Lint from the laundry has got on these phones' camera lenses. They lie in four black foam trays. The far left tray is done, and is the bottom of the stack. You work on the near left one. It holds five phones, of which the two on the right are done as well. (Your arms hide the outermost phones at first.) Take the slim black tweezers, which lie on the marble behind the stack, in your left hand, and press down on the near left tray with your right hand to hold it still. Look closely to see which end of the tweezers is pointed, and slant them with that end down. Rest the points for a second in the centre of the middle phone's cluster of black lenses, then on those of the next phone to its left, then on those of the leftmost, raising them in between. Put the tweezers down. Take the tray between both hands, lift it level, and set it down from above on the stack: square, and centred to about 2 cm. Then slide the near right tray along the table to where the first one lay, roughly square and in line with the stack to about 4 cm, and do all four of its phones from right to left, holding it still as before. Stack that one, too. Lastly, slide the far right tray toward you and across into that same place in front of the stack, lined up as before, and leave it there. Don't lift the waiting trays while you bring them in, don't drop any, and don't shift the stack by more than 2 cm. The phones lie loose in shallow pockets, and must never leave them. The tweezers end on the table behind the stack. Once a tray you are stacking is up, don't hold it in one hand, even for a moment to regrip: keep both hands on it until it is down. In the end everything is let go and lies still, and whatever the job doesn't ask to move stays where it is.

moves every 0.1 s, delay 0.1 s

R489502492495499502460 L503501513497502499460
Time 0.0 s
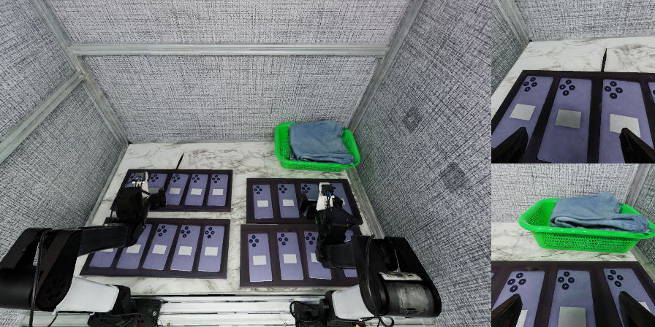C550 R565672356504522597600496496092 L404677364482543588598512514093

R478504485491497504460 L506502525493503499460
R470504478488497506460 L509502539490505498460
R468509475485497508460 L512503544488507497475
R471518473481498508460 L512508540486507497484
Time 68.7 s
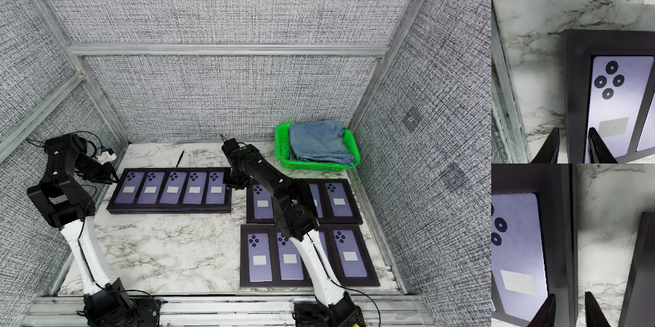C550 R484688371474596511597526499027 L360686377523597511597477500030

L501505497
L501504497
L501504498
L501504498
L501504498
L500504498
L500504499
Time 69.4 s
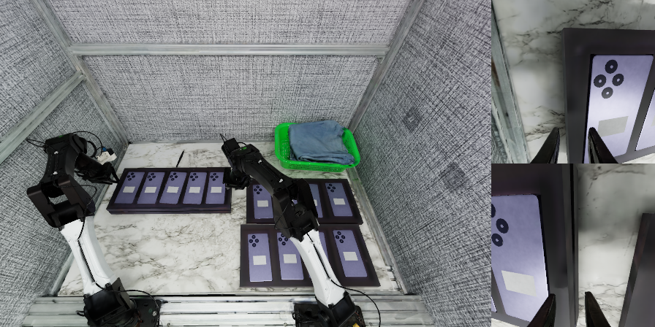C550 R484688372474596512597526499027 L360686377523597510597476500030

L500504499
L500503500
L500503500
L500503500
L500503500
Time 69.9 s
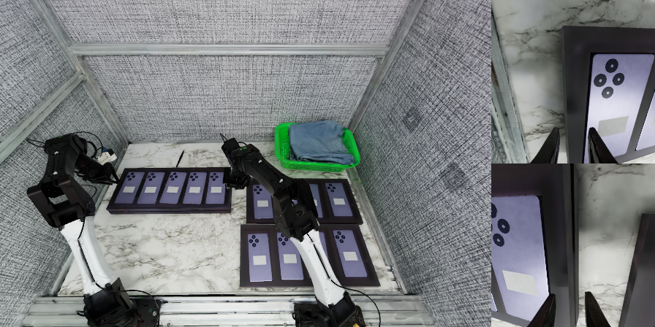C550 R484688372474596512596526499027 L360687376524597510597476500030

L500502500
L500502500
L500502500
L500502500
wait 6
R500487500 L499486501503500501500
R500474500 L499473500505500501500
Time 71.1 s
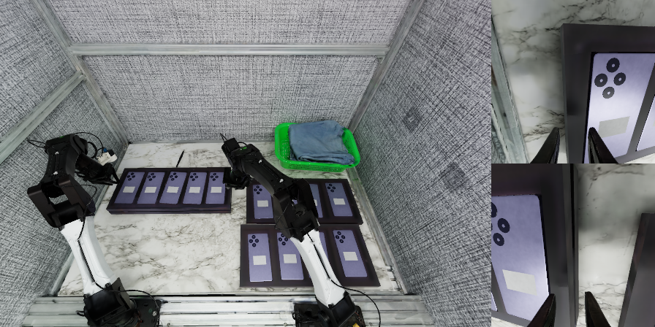C550 R484688372474596512597526499027 L360687376524597509597476500030

R505459497 L511460494505500501500
R510451493 L523448489504500501500
R525467482497499498512 L534448484503500501508
R534478475496499497512 L539453485503500502508
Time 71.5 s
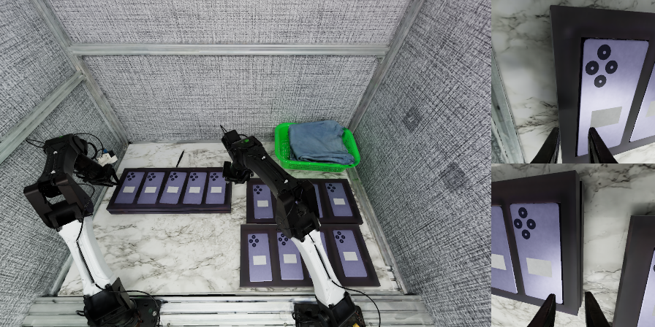C550 R485677372473595514596527499030 L363684373525596507597475500031

R540488472496499497506 L543466483500499502505
R528495480497499498500 L528477490501498503500
R524500484 L524483491502497503500
R523503485499497500500 L524484489503496504500
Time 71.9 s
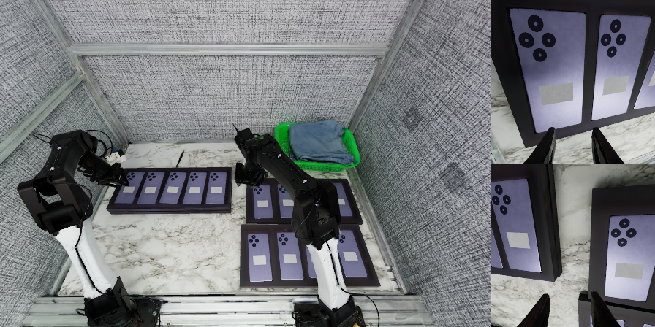C550 R497671364476597510597524497038 L377678367527596503596473498037

R530505478498497500500 L530482484504496505500
R521500488 L522478491506497505500
R521498487 L524478494507497505500
R522499486501497502500 L524481493507496505500
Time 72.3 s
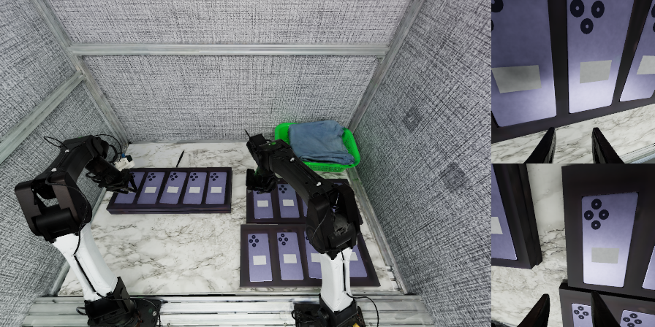C550 R507672358478597508598522497038 L388678361527596500596473499037

R528502478499497501500 L531486485504496504500
R521501486 L523484491505497504500
R521500486499498501500 L524483493506497504500
R522502484499497501500 L525484492506496504500
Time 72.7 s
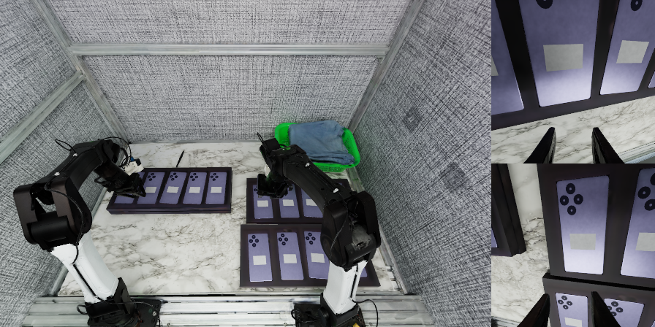C550 R517672352479597508598521497038 L398678355526597499597474498037

R529504477497497501500 L531486485504496504500
R522502483498498501500 L524485491505496504500
R522501483498497501500 L524485492505496503500
R523503481498497501500 L525486490505495503500
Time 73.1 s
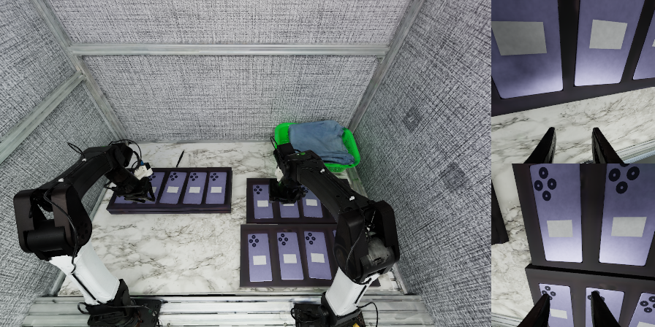C550 R527672346480598507598521497038 L408677350525597499597475498037

R530505475496497501500 L531488485504495503500
R523503482497497501500 L525486490504496503500
R522502482497497501500 L525486491505496503500
R523503478496496501500 L525488490505495503500
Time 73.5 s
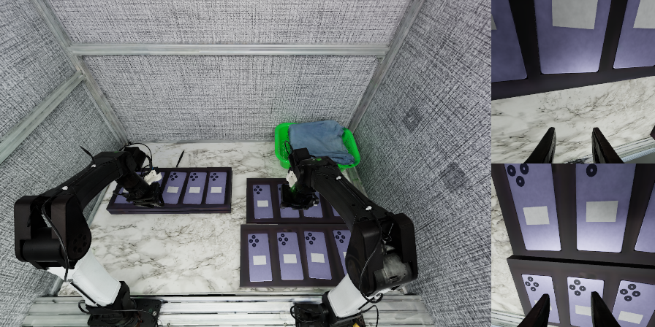C550 R537672341480598507598520496038 L418677345524597497597476499037

R529505471495496501500 L531489484504495503500
R523503478496497501500 L525488490504496502500
R522503477496496501500 L524488491505495502500
R523503476496496501500 L526489490504494502500
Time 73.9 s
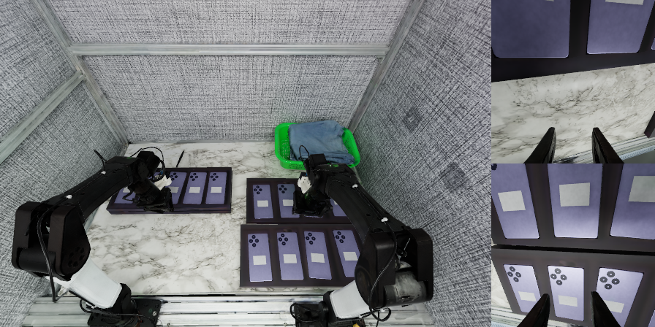C550 R546672335481598506598519497038 L428677339522597496597478498037

R529505471494496501500 L532490484504495502500
R522504477495497501500 L526488490504496501500
R521504477495496501500 L524489491505494501500
R523504475495495501500 L525489491504493501500
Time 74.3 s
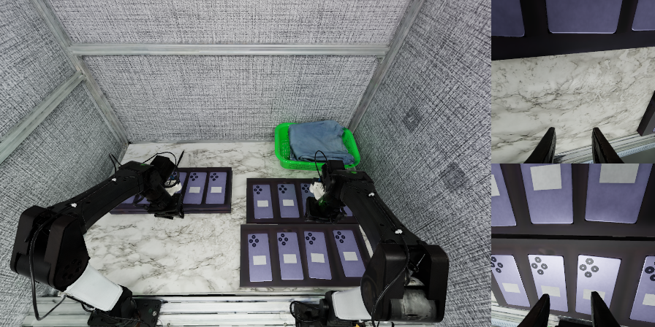C550 R556672329482598506598518496038 L438678333521598495598479498037

R530504471494495501500 L533490485504494501500
R523503476495496501500 L526489489504495500500
R522504476494495501500 L525489490504494500500
R524505474494495501500 L527490490504494500500
